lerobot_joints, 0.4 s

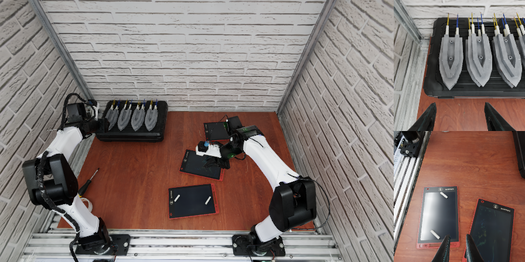R joints 18 88 77 -65 -43 -72, 262 -100 210, -6 70 -71, 100 8 0, 17. L joints 16 102 81 -23 11 10, 488 403 186, 72 0 -69, 1 -100 1, 57. Camera -134 -58 910, 63 0 -78, 0 -100 1
{"right_j1.pos": 18.1, "right_j2.pos": 88.1, "right_j3.pos": 76.6, "right_j4.pos": -65.1, "right_j5.pos": -43.3, "right_j6.pos": -72.0, "right_grip.pos": 19, "left_j1.pos": 15.8, "left_j2.pos": 101.9, "left_j3.pos": 80.6, "left_j4.pos": -22.9, "left_j5.pos": 10.6, "left_j6.pos": 9.9, "left_grip.pos": 61}

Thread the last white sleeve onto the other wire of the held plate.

{"right_j1.pos": 18.1, "right_j2.pos": 88.1, "right_j3.pos": 76.6, "right_j4.pos": -65.1, "right_j5.pos": -43.3, "right_j6.pos": -72.0, "right_grip.pos": 18, "left_j1.pos": 16.2, "left_j2.pos": 95.9, "left_j3.pos": 76.0, "left_j4.pos": -22.3, "left_j5.pos": 11.4, "left_j6.pos": 10.4, "left_grip.pos": 62}
